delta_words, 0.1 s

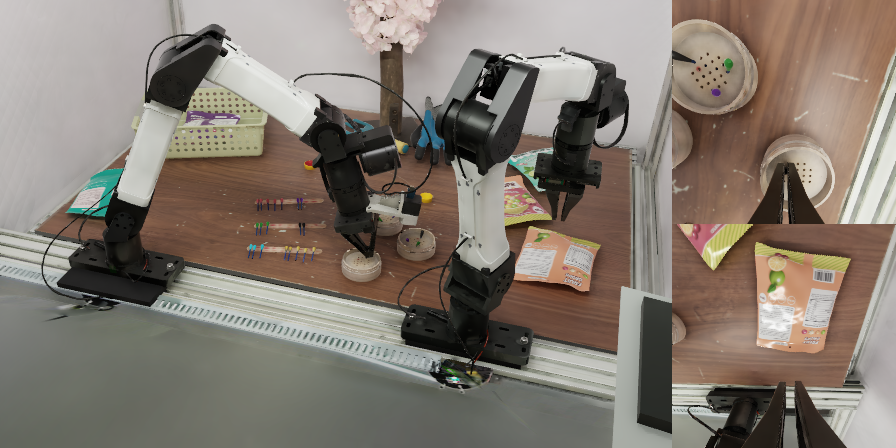R 370 688 1058, 1 100 4, 95 1 -30, 11. L 54 788 1091, 28 96 -6, -12 -2 -99, 4. Camera 828, 0 56 83, 100 0 0

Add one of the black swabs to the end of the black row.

R right 0 tipaway 0 open 1 L right 6 up 27 away 1 tipright 3 close 2
